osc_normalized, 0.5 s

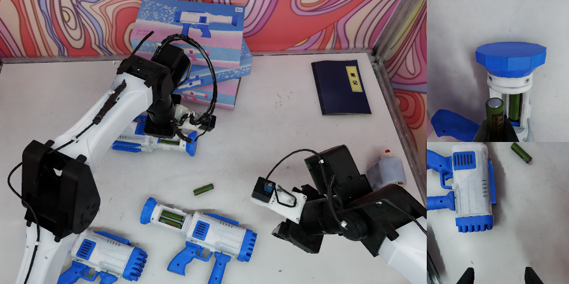R 208 -163 138, 19 41 -89, 90 -43 0, 45. L 463 67 72, 14 -6 -99, -97 19 -15, 13. Camera 20 -17 795, 49 -3 -87, -3 -100 2

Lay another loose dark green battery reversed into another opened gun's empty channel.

[0.000, 0.000, 0.000, 0.000, 0.000, 0.000, 0.03, -0.003, -0.001, -0.042, 0.000, 0.000, 0.000, 1.00]
